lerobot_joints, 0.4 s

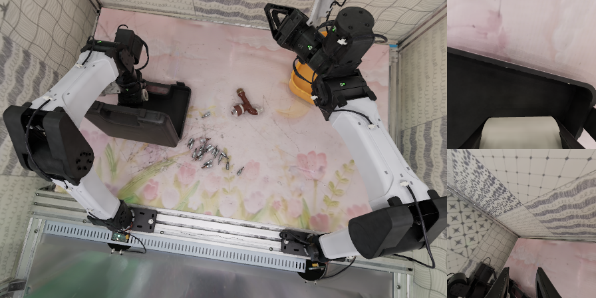R joints 19 109 93 9 -26 42, 530 -54 319, 71 69 -12, 42 -56 -72, 27. L joints -1 119 93 -64 -15 -104, 391 342 51, -1 24 -97, 97 23 4, 60. Camera 140 3 738, 17 2 -99, 14 -99 0
{"right_j1.pos": 18.6, "right_j2.pos": 108.8, "right_j3.pos": 93.0, "right_j4.pos": 8.6, "right_j5.pos": -25.7, "right_j6.pos": 42.4, "right_grip.pos": 30, "left_j1.pos": -1.0, "left_j2.pos": 118.7, "left_j3.pos": 92.7, "left_j4.pos": -64.3, "left_j5.pos": -14.6, "left_j6.pos": -104.4, "left_grip.pos": 67}

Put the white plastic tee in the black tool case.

{"right_j1.pos": 18.6, "right_j2.pos": 108.8, "right_j3.pos": 93.0, "right_j4.pos": 8.6, "right_j5.pos": -25.7, "right_j6.pos": 42.4, "right_grip.pos": 30, "left_j1.pos": -0.4, "left_j2.pos": 120.7, "left_j3.pos": 91.0, "left_j4.pos": -62.1, "left_j5.pos": -15.6, "left_j6.pos": -103.5, "left_grip.pos": 21}
